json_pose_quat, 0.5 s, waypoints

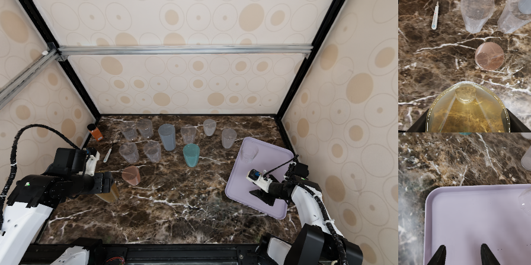R 234 -297 81, 41 51 -75, 85 -51 12, 42. L 214 296 193, 46 3 -88, 5 -100 0, 82. Camera -61 -58 798, 64 -1 -77, -1 -100 1
{"right": {"position": [0.234, -0.297, 0.081], "rotation": [0.123, -0.804, -0.481, -0.328], "gripper": 0.042}, "left": {"position": [0.214, 0.296, 0.193], "rotation": [0.008, -0.971, -0.023, -0.240], "gripper": 0.082}}

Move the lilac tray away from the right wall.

{"right": {"position": [0.193, -0.284, 0.083], "rotation": [0.159, -0.767, -0.521, -0.339], "gripper": 0.034}, "left": {"position": [0.233, 0.315, 0.207], "rotation": [0.008, -0.965, -0.030, -0.260], "gripper": 0.078}}
